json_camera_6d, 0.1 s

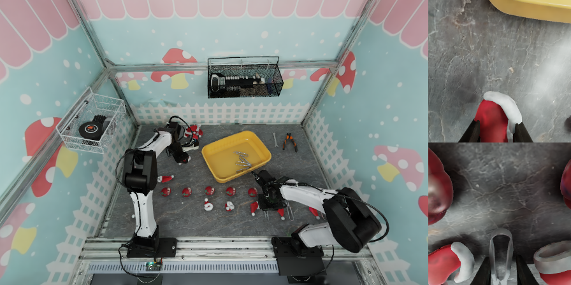R 253 315 860, 2 61 79, 100 -2 -1, 25. L -164 94 971, 23 55 80, 50 64 -58, 31. Camera 884, 0 -63 -78
{"right": {"position": [0.253, 0.315, 0.860], "rotation": [-0.011, -0.788, 0.615, 1.000, -0.018, -0.006], "gripper": 0.025}, "left": {"position": [-0.164, 0.094, 0.971], "rotation": [0.835, -0.536, 0.121, 0.497, 0.643, -0.582], "gripper": 0.031}}

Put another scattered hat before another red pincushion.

{"right": {"position": [0.250, 0.299, 0.849], "rotation": [-0.027, -0.799, 0.601, 1.000, -0.025, 0.013], "gripper": 0.029}, "left": {"position": [-0.177, 0.111, 0.944], "rotation": [0.730, -0.655, 0.196, 0.655, 0.589, -0.474], "gripper": 0.026}}
